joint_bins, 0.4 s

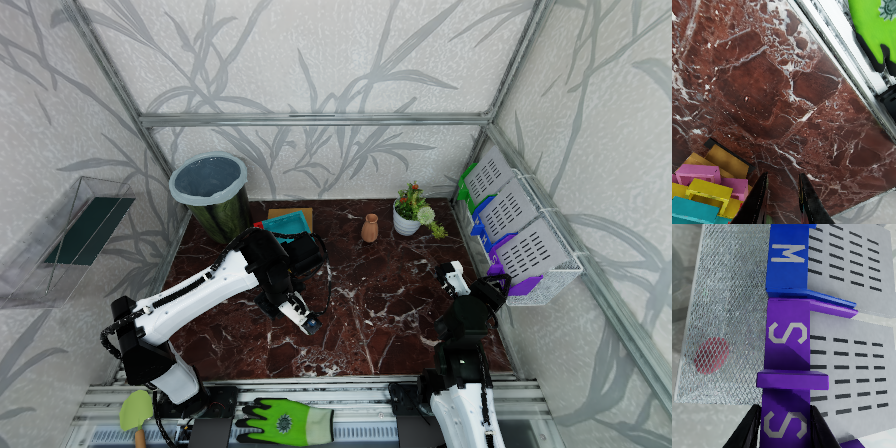R joints 0 22 23 2 56 -96, 190 -443 306, 57 -82 3, 3 6 100, 32. L joints -55 97 100 -93 0 77, 168 64 225, 1 0 -100, -75 67 0, 21. Camera -116 -58 893, 64 -1 -77, -1 -100 0

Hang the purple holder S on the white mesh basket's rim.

128 128 128 128 128 128 49 128 128 128 128 128 128 63
